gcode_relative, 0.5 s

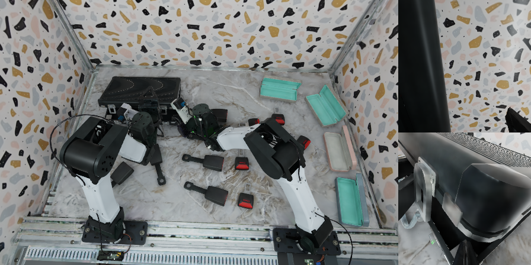R 428 150 46, 54 75 -37, 81 -58 0, 0. L 452 231 140, 100 8 -1, 1 1 100, 77. Camera -94 32 823, 51 2 -86, 5 -100 0

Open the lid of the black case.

T1 G91 G1 X-1.9 Y2.2 Z-0.2 A-0.1 B0.1 C0.4 S0.0
T2 G91 G1 X23.3 Y1.8 Z39.3 A0.5 B0.2 C-0.3 S75.9
